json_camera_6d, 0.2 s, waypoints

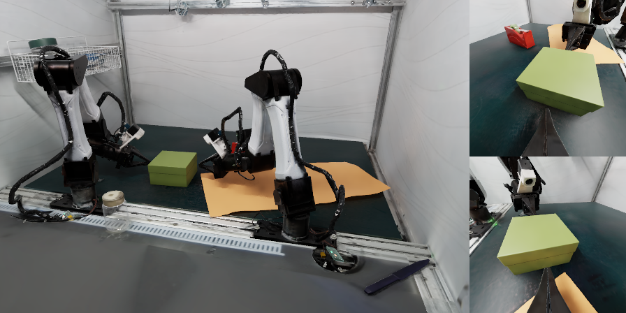R -106 28 1065, -90 9 43, 38 -36 85, 0. L -302 19 1098, 91 32 28, 14 39 -91, 0. Camera 495, 0 -92 -39
{"right": {"position": [-0.106, 0.028, 1.065], "rotation": [-0.227, -0.930, -0.287, 0.377, -0.356, 0.855], "gripper": 0.000}, "left": {"position": [-0.302, 0.019, 1.098], "rotation": [0.397, -0.864, -0.311, 0.145, 0.393, -0.908], "gripper": 0.000}}

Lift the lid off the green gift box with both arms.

{"right": {"position": [-0.106, 0.028, 1.065], "rotation": [-0.228, -0.929, -0.290, 0.377, -0.359, 0.854], "gripper": 0.000}, "left": {"position": [-0.300, 0.016, 1.094], "rotation": [0.371, -0.876, -0.307, 0.146, 0.382, -0.913], "gripper": 0.000}}
